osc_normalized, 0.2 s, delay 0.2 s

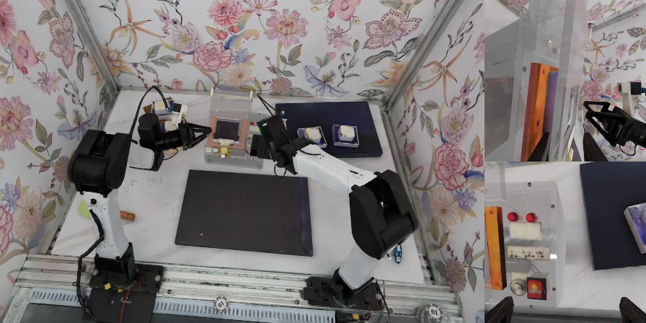R 398 -87 134, 68 8 -73, 0 -99 -11, 94. L 440 126 132, 41 -91 -7, -32 -22 92, 31. Camera -149 -29 865, 55 4 -83, 7 -100 1

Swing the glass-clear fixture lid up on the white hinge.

[0.000, 0.000, 0.000, 0.000, 0.000, 0.000, -1.00, -0.040, -0.024, 0.168, -0.071, 0.168, 0.003, 0.19]
